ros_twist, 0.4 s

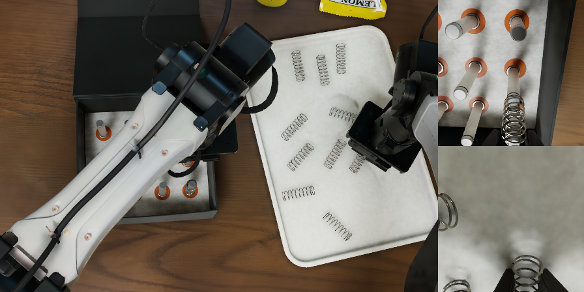R 368 -326 17, -2 0 -100, -56 -83 1, 14. L 344 -40 129, 3 -1 -100, 8 -100 1, 14. Camera 158 1 872, 24 -10 -96, 0 -99 11

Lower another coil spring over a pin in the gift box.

right_twist: {linear: {x: 0.000, y: 0.000, z: 0.000}, angular: {x: 0.00, y: 0.00, z: 0.00}}
right_gripper: {position: 0.000}
left_twist: {linear: {x: -0.001, y: 0.001, z: -0.019}, angular: {x: 0.00, y: 0.00, z: 0.00}}
left_gripper: {position: 0.000}
